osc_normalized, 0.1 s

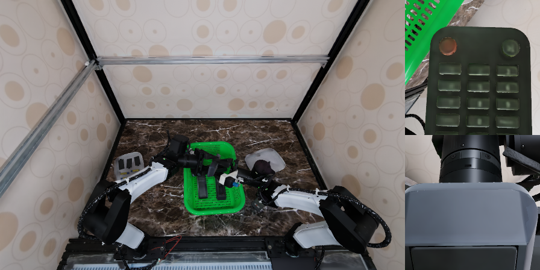R 249 8 233, 33 94 1, 60 -22 77, 49. L 288 5 203, 15 -92 -37, 61 -22 77, 48. Camera -129 65 881, 65 -1 -76, -1 -100 1

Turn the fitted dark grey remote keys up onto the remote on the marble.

[0.000, -0.004, 0.000, 0.000, 0.000, 0.000, -0.61, 0.000, 0.000, 0.000, 0.000, 0.000, 0.000, 0.92]
